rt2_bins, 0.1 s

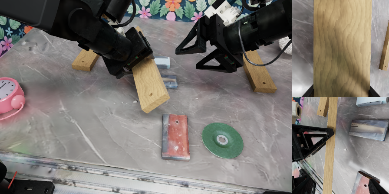R 260 -65 165, 31 66 -68, 19 -74 -64, 72. L 312 49 105, 49 -47 -74, 22 -75 62, 62. Camera -104 28 419, 69 1 -73, 4 -100 2

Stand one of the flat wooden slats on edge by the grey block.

0 126 137 123 130 129 128 59 129 128 129 127 127 128 199
